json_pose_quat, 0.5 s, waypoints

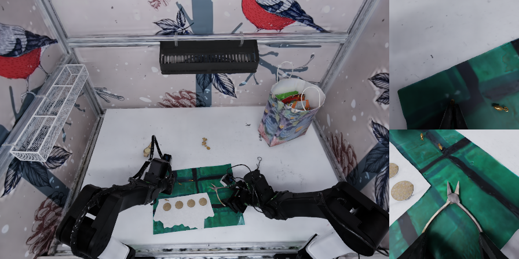R 248 -70 18, 41 59 -70, 82 -58 -1, 64. L 318 183 16, 55 -15 -82, -29 -96 -2, 4. Camera -123 64 886, 64 0 -77, -2 -100 -1
{"right": {"position": [0.248, -0.070, 0.018], "rotation": [0.181, -0.819, -0.423, -0.344], "gripper": 0.064}, "left": {"position": [0.318, 0.183, 0.016], "rotation": [0.036, 0.944, -0.141, 0.297], "gripper": 0.004}}

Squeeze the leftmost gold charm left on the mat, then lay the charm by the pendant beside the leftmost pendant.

{"right": {"gripper": 0.065}, "left": {"position": [0.314, 0.158, 0.056], "rotation": [0.087, 0.915, -0.275, 0.284], "gripper": 0.001}}
